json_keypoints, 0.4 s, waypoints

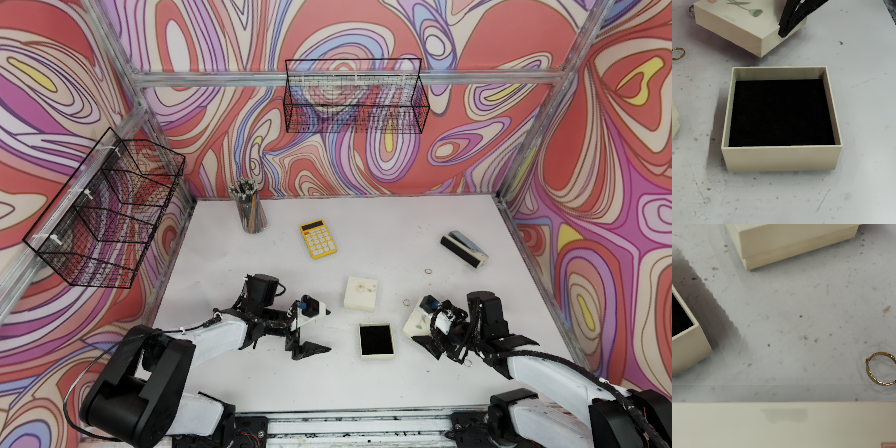R 228 -178 44, 48 59 -65, 81 -58 8, 86. L 201 77 88, 0 -91 -41, -100 0 0, 90. Camera -116 48 845, 66 0 -75, -2 -100 -1
{"right": {"points": [170.5, -248.5, 121.9, 185.4, -147.0, 40.1, 271.5, -208.6, 48.2]}, "left": {"points": [200.8, 186.1, 138.0, 145.8, 76.6, 88.6, 256.2, 76.9, 88.3]}}

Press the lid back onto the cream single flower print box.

{"right": {"points": [165.0, -212.6, 155.2, 171.1, -112.2, 71.9, 263.1, -154.1, 91.9]}, "left": {"points": [200.8, 186.1, 138.0, 145.2, 76.6, 88.6, 256.6, 77.0, 88.2]}}
